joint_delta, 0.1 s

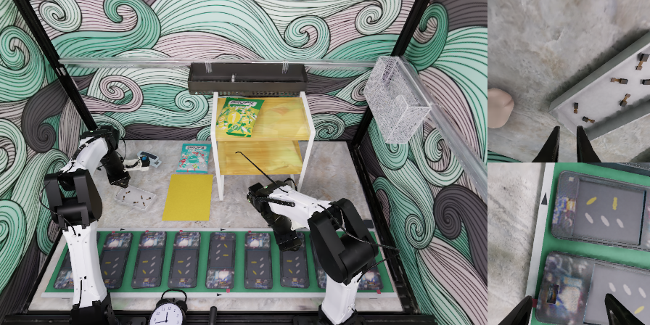R joints 32 105 67 -67 22 115, 255 -220 63, 1 -44 -90, -99 -15 6, 77. L joints 11 139 123 -72 0 72, 473 382 54, 4 1 -100, -89 -46 -4, 17. Camera -130 -60 887, 65 -1 -76, 0 -100 1

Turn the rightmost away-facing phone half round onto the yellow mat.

R500496501501501498501 L499513501480499499499
